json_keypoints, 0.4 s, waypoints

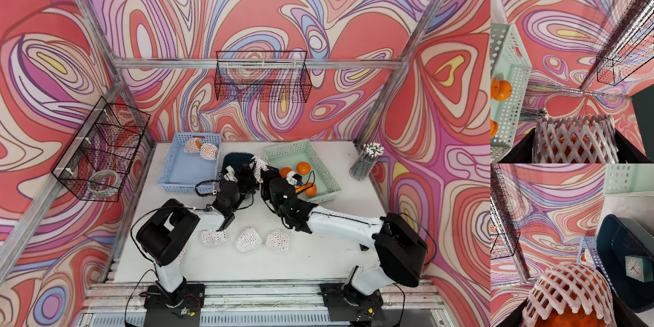R 364 -8 225, 93 28 -22, -22 -5 -97, 66. L 398 17 218, 85 -53 8, 5 24 97, 71. Camera -130 63 885, 63 0 -77, -1 -100 0
{"right": {"points": [251.6, -41.9, 251.6, 373.0, -5.8, 266.8, 354.1, -10.0, 182.9]}, "left": {"points": [296.0, 79.7, 207.6, 400.0, 27.4, 261.8, 395.2, 5.9, 173.2]}}

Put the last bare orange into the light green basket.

{"right": {"points": [234.6, -31.4, 276.1, 356.1, 3.4, 268.4, 326.4, -2.2, 194.0]}, "left": {"points": [307.1, 90.6, 202.1, 416.8, 48.8, 250.0, 413.5, 29.4, 170.6]}}
